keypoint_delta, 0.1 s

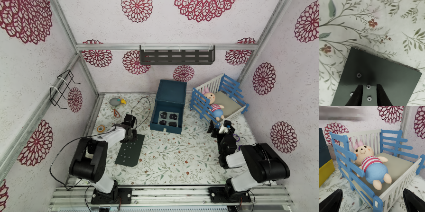R 368 739 478, 14 4 99, 99 1 -14, 94. L -186 851 432, -4 95 31, 98 -2 17, 21. Camera 882, 0 77 64, 100 0 0

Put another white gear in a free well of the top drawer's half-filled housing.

R500500500 L493478504509494515500496517
